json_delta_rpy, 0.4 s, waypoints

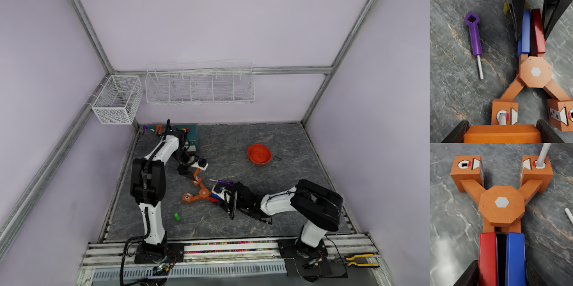R 217 53 27, 34 74 -58, 91 -41 0, 41. L 325 156 100, -25 -48 -84, -91 42 2, 65. Camera -106 77 873, 63 -2 -78, -3 -100 0

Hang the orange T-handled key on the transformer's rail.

{"right": {"position": {"x": -4.3, "y": 4.7, "z": 0.0}, "rotation": {"roll": 0.0, "pitch": -0.1, "yaw": -2.8}, "grip": 0.00}, "left": {"position": {"x": -0.9, "y": -0.6, "z": 3.1}, "rotation": {"roll": 0.1, "pitch": -0.8, "yaw": 19.7}, "grip": 0.52}}
